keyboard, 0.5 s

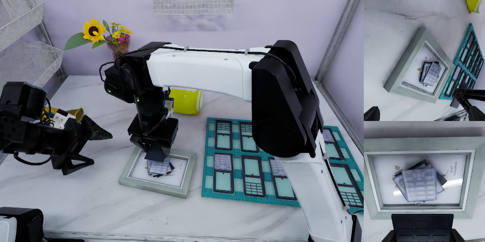R -73 446 375, -1 100 2, 97 1 -26, 47. L -219 432 369, 59 70 40, 62 -71 33, 85. Camera 558, -2 68 73, 100 2 0

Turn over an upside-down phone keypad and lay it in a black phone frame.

R> d10 r4 w7 i14 q13 j3 x3 L> d35 r4 w22 i12 e12 l7
